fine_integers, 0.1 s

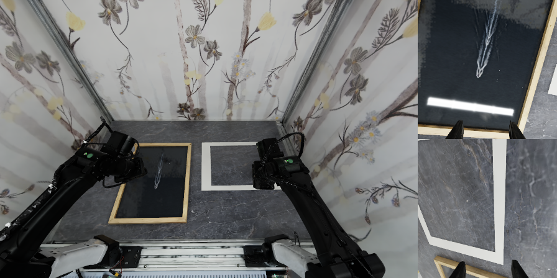R 250 -261 174, 33 4 -94, -94 3 -33, 38. L 261 208 199, 33 -13 -93, 24 -95 22, 40. Camera -60 -60 803, 64 -1 -77, -1 -100 1
24997,-26127,17434,-20024,20422,-2985,3827,26056,20815,19867,28966,4023,4686,3999

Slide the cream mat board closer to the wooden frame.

24008,-26974,19878,-20214,20169,-3377,3864,26080,20805,19875,28964,4024,4690,4014
